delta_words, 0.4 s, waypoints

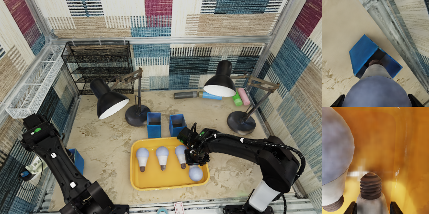R 161 837 374, 1 100 10, 100 -2 9, 36. L -397 669 314, -29 95 15, -78 -32 54, 65. Camera 886, 0 76 65, 100 0 0

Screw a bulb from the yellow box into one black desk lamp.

R left 5 down 24 away 13 tipaway 2 ccw 1 tipleft 1 close 1 L left 6 down 39 away 23 tipaway 6 cw 3 tipright 2 close 11
